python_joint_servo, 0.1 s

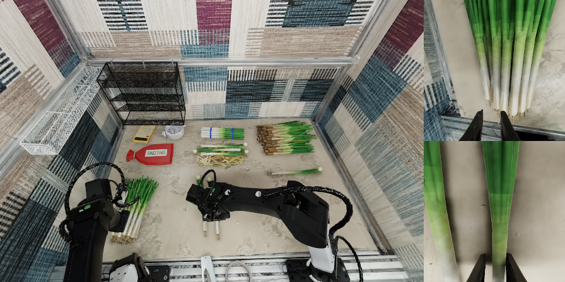R joints 63 118 83 -50 7 58, 201 37 14, 13 0 -99, 8 -100 1, 23. L joints 21 53 41 -62 -9 30, 162 394 109, 19 25 -95, -12 -95 -28, 21. Camera -45 51 798, 63 -1 -78, -4 -100 -1
right.servo_j([1.103, 2.067, 1.442, -0.874, 0.126, 1.013])
right.gripper.move(0.023)
left.servo_j([0.358, 0.929, 0.724, -1.078, -0.161, 0.523])
left.gripper.move(0.021)

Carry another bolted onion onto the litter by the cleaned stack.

right.servo_j([1.104, 2.068, 1.450, -0.889, 0.130, 1.022])
right.gripper.move(0.011)
left.gripper.move(0.022)
